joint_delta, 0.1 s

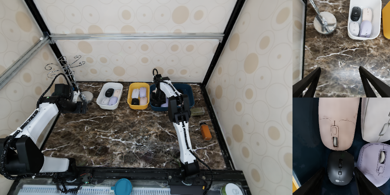R joints 15 143 127 -66 -6 16, 494 -155 37, 10 14 -99, 0 -99 -14, 68. L joints 4 76 62 -46 1 3, 327 327 175, 49 1 -87, 1 -100 0, 92. Camera -167 -97 858, 66 2 -75, 2 -100 0

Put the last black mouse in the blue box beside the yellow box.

R500507506496501500505 L500500500500500500501
